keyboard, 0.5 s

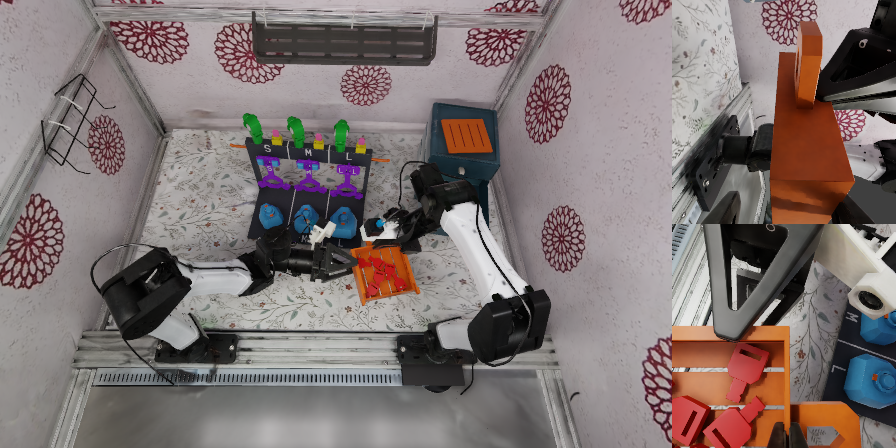R 111 753 353, -64 76 -7, -22 -10 97, 3. L 44 779 309, 99 11 -6, 11 -99 -5, 56. Camera 972, 1 88 48, 100 -2 0

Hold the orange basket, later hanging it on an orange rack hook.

R> x3 L> x5
